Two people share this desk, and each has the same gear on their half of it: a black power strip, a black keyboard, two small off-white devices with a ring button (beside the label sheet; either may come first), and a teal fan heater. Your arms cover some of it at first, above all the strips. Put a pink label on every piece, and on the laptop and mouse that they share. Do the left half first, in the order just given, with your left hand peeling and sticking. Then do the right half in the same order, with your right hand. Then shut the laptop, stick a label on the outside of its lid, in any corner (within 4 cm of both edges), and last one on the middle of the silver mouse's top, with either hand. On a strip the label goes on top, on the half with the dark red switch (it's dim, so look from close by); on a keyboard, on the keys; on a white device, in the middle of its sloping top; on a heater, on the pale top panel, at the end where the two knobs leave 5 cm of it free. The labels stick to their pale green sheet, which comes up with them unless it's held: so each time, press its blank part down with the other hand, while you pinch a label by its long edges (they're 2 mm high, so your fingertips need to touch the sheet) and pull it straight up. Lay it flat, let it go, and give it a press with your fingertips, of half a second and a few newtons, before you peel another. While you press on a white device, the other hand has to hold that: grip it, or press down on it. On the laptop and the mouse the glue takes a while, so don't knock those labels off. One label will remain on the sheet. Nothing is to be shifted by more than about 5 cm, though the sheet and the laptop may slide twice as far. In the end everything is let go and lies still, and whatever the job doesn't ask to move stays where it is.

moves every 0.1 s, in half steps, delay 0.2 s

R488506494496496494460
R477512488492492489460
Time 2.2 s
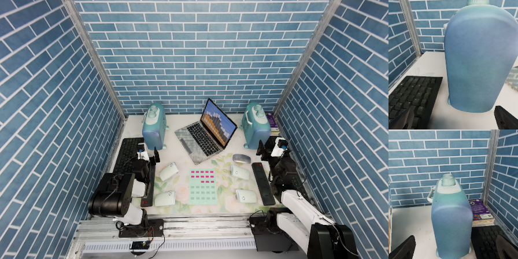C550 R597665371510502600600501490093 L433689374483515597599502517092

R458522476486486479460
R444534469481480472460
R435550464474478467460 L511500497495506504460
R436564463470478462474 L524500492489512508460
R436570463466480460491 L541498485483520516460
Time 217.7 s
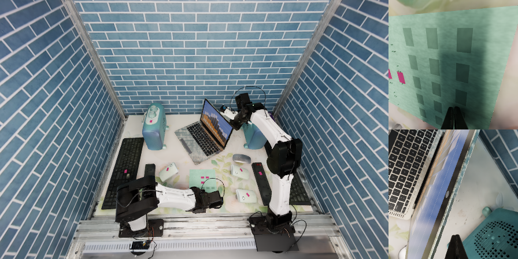C550 R555677410484589544559473576000 L507719317505591542503542409000

R429484441493498505500 L499512493493502501500
R429488441493498505500 L499512493493502501500
R429488441493498505500 L500512491493502501500
R429494441493500505500 L500512491493502501500
R431498442493500505500 L499512493493502501500
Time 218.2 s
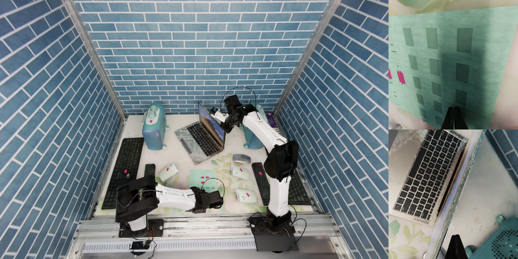C550 R539675401480589541558477578000 L507719317505591542503542409000

R434504444494500504500 L499512493493502501500
R435508447495500504500 L499512493493502501500
R438514450495500504500 L499512493493502501500
R435518451496500507500 L500512491493502501500
R438524455496500507500 L500514491493502501500
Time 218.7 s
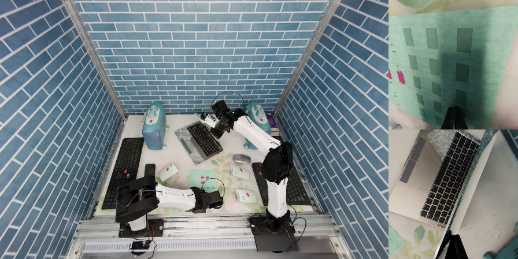C550 R525678392478590537557481580000 L507719317505591542503542409000

R439530457496500507500 L497514492493502501500
R441536461496500507500 L499512493493502501500
R444542465496500507500 L499512493493502501500
R447552468497500505500 L500512491493502501500
R449560472497500505500 L499512493493502501500
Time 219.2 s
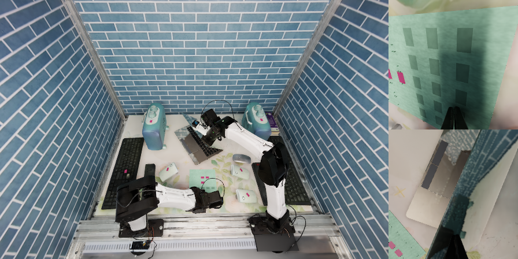C550 R515685385476591535557484581000 L507719317505591542503542409000

R452568475495500504500 L500512491493502501500
R456578480495500504500 L500512491493502501500
R461588484494500504500 L499512493493502501500
R465594484494500504500 L499512493493502501500
R475574492495500502500 L498514490493502501500
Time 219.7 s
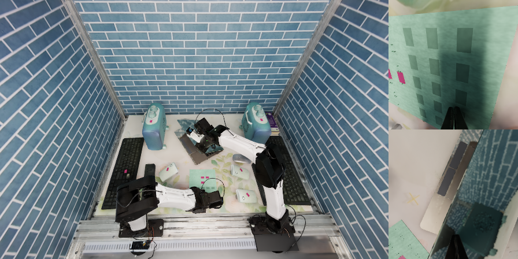C550 R507694380473590533557487581000 L507719317505591542503542409000

R482566495 L499512493493502501500
R486558497495500502500 L499512493493502501500
R491554495 L498514490493502501500
R492556494 L500512491493502501500
R495554493 L499512493493502501500
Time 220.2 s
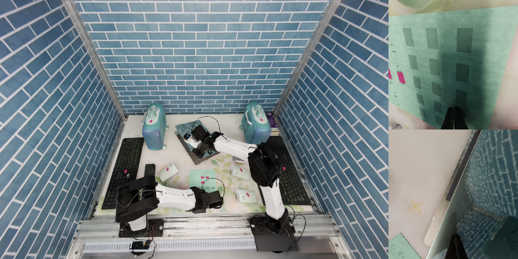C550 R502705379471590531557490582000 L507719317505591542503542409000

R496550494 L499512493493502501500
R497544492 L500512491493502501500
R499542493 L500512491493502501500
R499542493 L497514492493502501500
R501544494 L499512493493502501500
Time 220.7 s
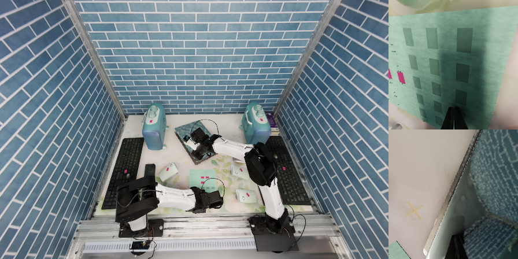C550 R502709378470590531557491582000 L507719317505591542503542409000

R502548492495500497500 L499512493493502501500
R502544492495500497500 L498514490493502501500
R502538492495500497500 L497512492493502501500
R504532493496500495500 L499512493493502501500
R504530493496498495500 L500512491493502501500
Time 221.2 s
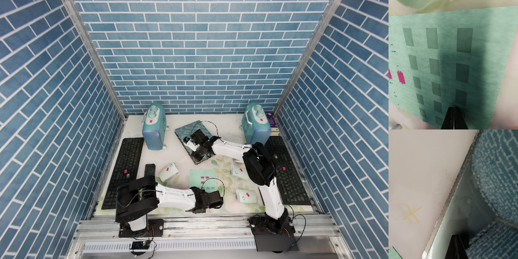C550 R501712378469590531557491582000 L507719317505591542503542409000

R504530493496498495500 L500512491493502501500
R504528493496500495500 L499512493493502501500
R505526491496500495500 L499512493493502501500
R506518492 L500512491493502501500
R505510494 L500512491493502501500
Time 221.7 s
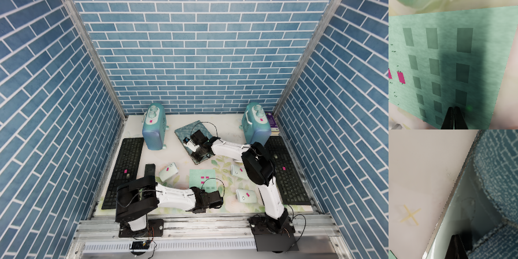C550 R501715378470590530557492582000 L507719317505591542503542409000

R505510494 L500512491493502501500
R505510494 L497512492493502501500
R505508494 L499512493493502501500
R505508494 L500512491493502501500
R505508494 L498512490493502501500
R505508494 L499512493493502501500
R505508494 L497512492493502501500
R505508494 L500512491493502501500
R505508494 L500512491493502501500
R502496496 L500498496496500500500
R498484499500500500500 L502484501500500500500
R499468497 L502466501
R499450497 L502448501
R509440482496490494500 L496454507
R516430468495480488500 L503456520503500495500
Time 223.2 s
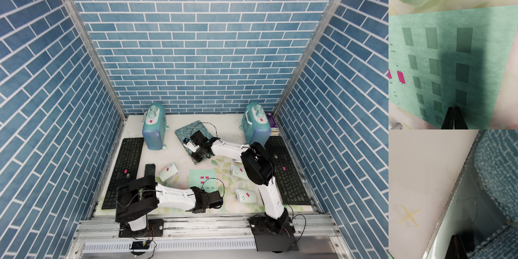C550 R501715378470591530557492582000 L505719316500591541501541409000

R525434452495470484500 L511462531505500489500
R531436440493464483500 L514468534506502488500
R532442433495460484500 L521472529507504486500
R536450431495458484500 L527474523508506484500
R538460430494458481525 L536476518507506481500
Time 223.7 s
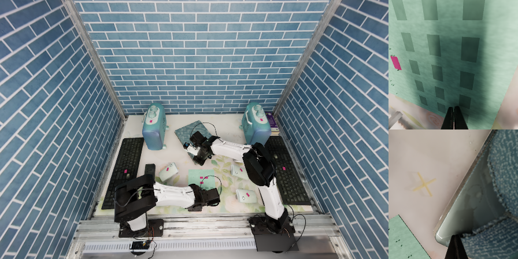C550 R507714367480597517544493590000 L499718318493592539501539408000

R537466432494458481525 L537480519507504481500
R536470435495460484518 L537482519507504481500
R534470443496464487500 L537486519507504481500
R525466459500470491500 L537488519507504481500
R517464475503474495500 L537492519507504481500
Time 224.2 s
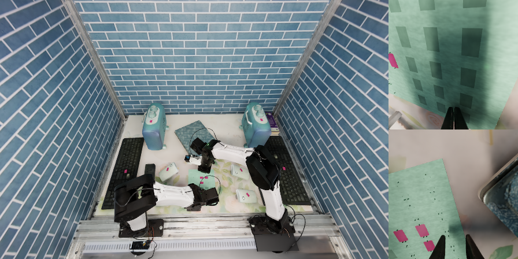C550 R514716353492600505522497597024 L499719318493592539500539408000

R514466482504478497500 L536496516506504483500
R510466489505480498500 L536498516506504483500
R508466493505484498500 L536500514505504482500
R504464497506486501500 L536502514504504484500
R502466501506488501500 L534504508501504485500
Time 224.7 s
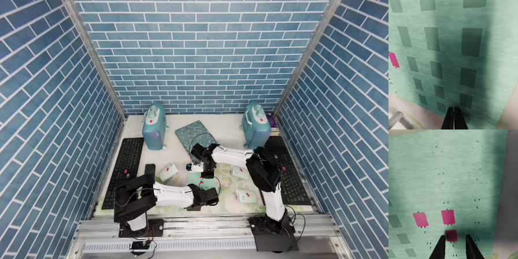C550 R518718346499600499509501600024 L499719319494591541500541409000

R501470503506488501500 L531506505498504486500
R503474504504488500500 L529508501496504487500
R501478503504490500500 L528510499495504488500
R502476505504492500500 L528510499495504488500
R501476507504494500500 L527510500495504488500
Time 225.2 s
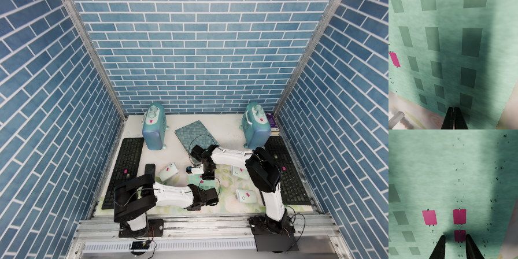C550 R519719344501600498502502600024 L499719319495591542500542409000

R501476507504496502500 L527510500495504488500
R501476507504496502500 L528510499495504488500
R499476506504496502500 L528510499495504488500
R501476507 L528510499495504488500
R499476506 L527510500495504488500
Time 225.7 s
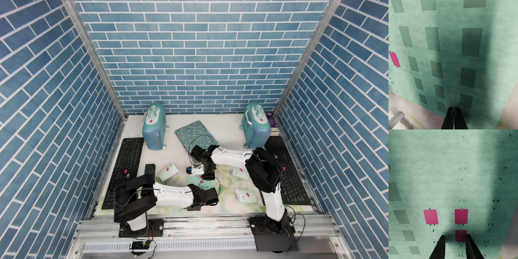C550 R519719344502600498501502600024 L499719319495591542500542409000

R498476508 L527510500495504488500
R496478507 L527510500495504488500
R493480510506500505500 L528510499495504488500
R493484510506502505500 L528510499495504488500
R494492508 L528510499495504488500
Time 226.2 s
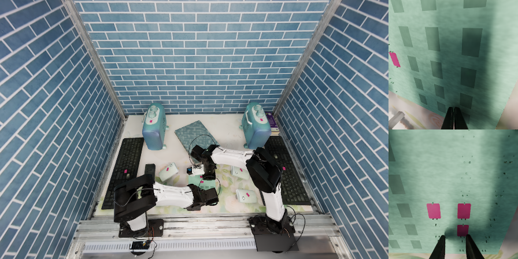C550 R520717344503600499499501600024 L499719319495591542500542409000

R495500506 L527510500495504488500
R495504504 L527510500495504488500
R495504504 L528510499495504488500
R496504503 L527510500495504488500
R497504501 L527510500495504488500
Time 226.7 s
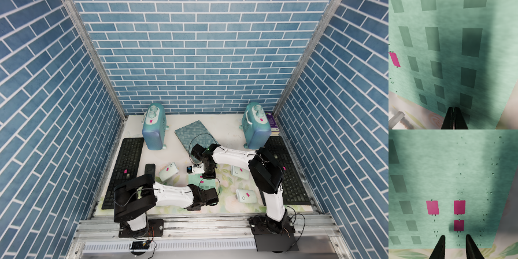C550 R520715345501600500499500600024 L499719319495591542500542409000

L527510500495504488500
L527510500495504488500
L527510500495504488500
L527510500495504488500
L528510499495504488500
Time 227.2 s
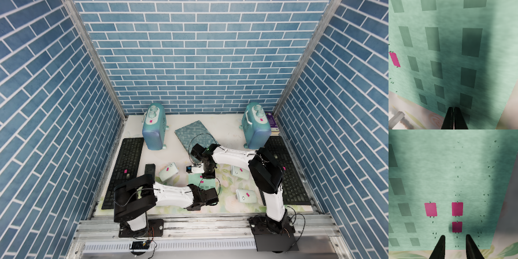C550 R519715345500600501500499600024 L499719319495591542500542409000

L527510500495504488500
L528510499495504488500
L528510499495504488500
L528510499495504488500
R499504502 L515496501496502494500
R495504504 L502484501500500500500
R495504504 L502466501
R499506502 L504448500
R504506497 L515452506499502493500
R505506498 L536458514503502481500
R505506498 L553464523506504471500
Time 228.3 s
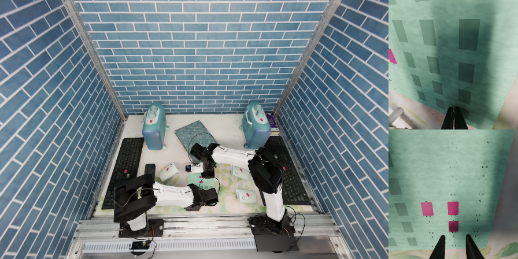C550 R518715346500600502500498600024 L495718318488591540498540408000

R504506497 L562466528508504468500
R505506496 L561470527507506470500
R504504497 L553474523507506472500
R504502497 L548478520507506477500
L543482517506504479500
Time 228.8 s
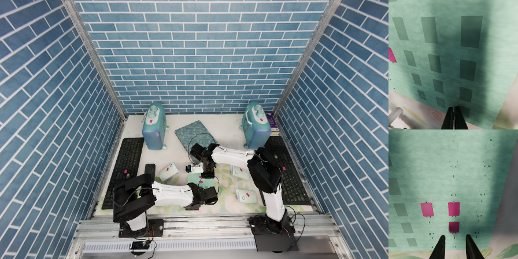C550 R518716346500600501500499600024 L497718319491592539499539408000

L543484517506504479500
L543488517506504479500
L543494517506504479500
L543500517506504479500
L543502517506504480500
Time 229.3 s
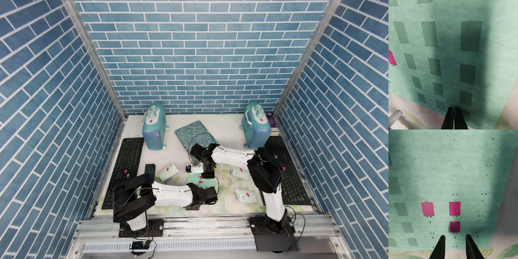C550 R518716345501600501500499600024 L497719319493591540499540408000

L539504511502504483500
L534508504498504486500
L531510500496504487500
L531510500496504487500
L531510500496504487500
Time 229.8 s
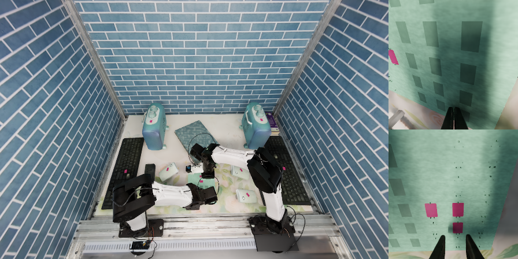C550 R519716345501600501500499600024 L497719320494591542500542409000

L531510500496504487500
L531510500496504487500
L531510500496504487500
L531510500496504487500
L531510500496504487500
L531510500496504487500
L531510500496504487500
L531510500496504487500
L531510500496504487500
L531510500496504487500
L531510500496504487500
R497498505 L517496502497502492500
R494498508 L502484501500500500500
R495498506 L502466501
R493498505 L504448500
R492494507 L517452506500502491500
R491494509 L541458517504502479500
R491494509 L561462525507504470500
R492494507 L569466531508506466500
R494496504 L566470529509506469500
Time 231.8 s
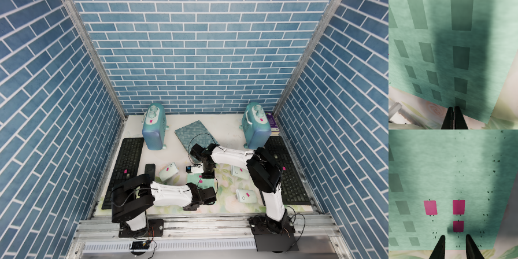C550 R518716345501600500500500600024 L494718319488591539498539408000

L559474526508506471500
L553478520508504475500
L545484518506504479500
L543486517507504481500
L540490518507504481500
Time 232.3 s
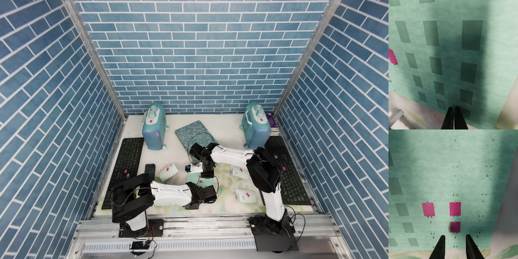C550 R518716346501600501500499600024 L497718320493592539500540408000

L538494517506504483500
L538500517506504483500
L539500516506504483500
L537504512504504484500
L533508506498504486500
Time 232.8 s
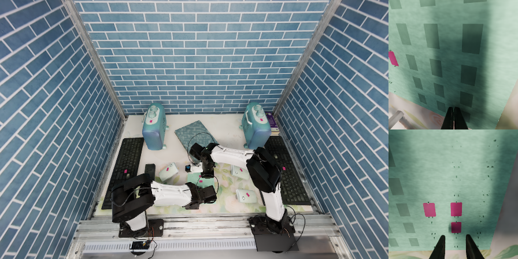C550 R518716346501600501500499600024 L497719320494591540500541409000

L529510501496504487500
L529510501497504487500
L529510501497504489500
L529510501497504489500
L529510501497504489500
L529510501497504489500
L529510501497504489500
L529510501497504489500
L529510501497504489500
L529510501497504489500
L529510501497504489500
L529510501497504489500
L529510501497504489500
L529510501497504489500
L515496501498502495500
L502482501500500500500
L502464501
L504448500
L524452506499500493500
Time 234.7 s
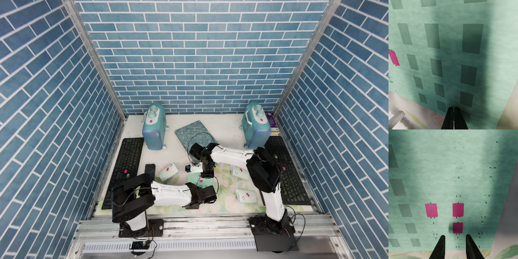C550 R518716346501600501500499600024 L497719321494591541500541409000

L552456518505502482500
L570460525507502474500
L572466526508502475500
L572472526508504475500
L570474525508504475500
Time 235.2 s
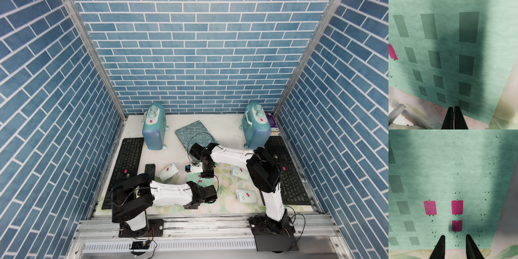C550 R518716346501600501500499600024 L495717320489592539498539408000

L570472525508504475500
L566468525508504475500
L569468524508504475500
L568468526508504475500
L570470525507504477500
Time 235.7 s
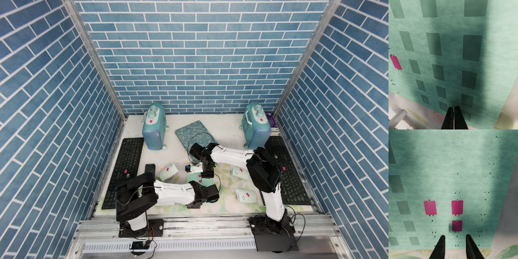C550 R518716346501600501500499600024 L498718321491592539499539408000

L566470525507504477500
L561468522507504477500
L554466521506504479500
L553466520506504479500
L553466520506504479500
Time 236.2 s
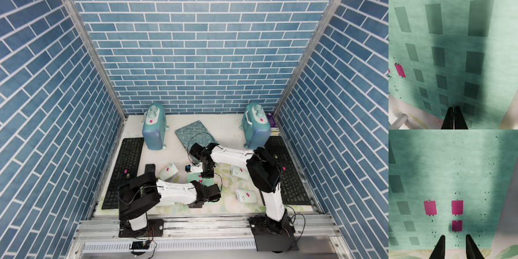C550 R518716346501600501500499600024 L501718321492592539499539408000

L550466521508504480500
L545470518507504481500
L529476513505502487500
L516484508504502493500
L507488504
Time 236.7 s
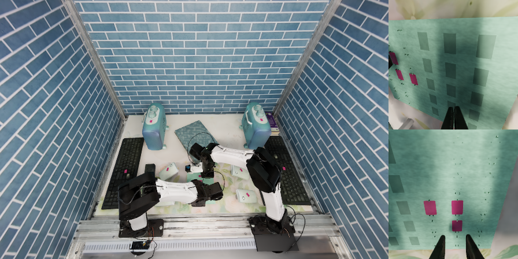C550 R518716346501600501500499600024 L506716323499591541501541409000

L504492502
L500496500
hold
hold
hold
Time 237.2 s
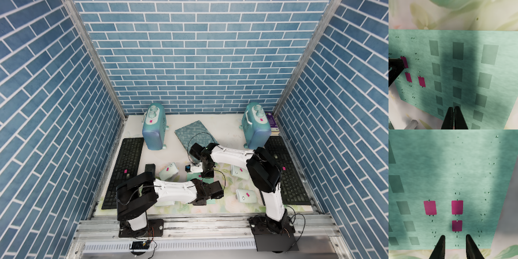C550 R518716346501600501500499600024 L507714324501591542501542409000

R497500501 L494504499
R495500502500502500500 L492508498
R495510502 L492512498
R497518501 L490514497
R501528498 L488522496
R501532498 L486526497
R504530497 L486526497
R507524495 L486528497
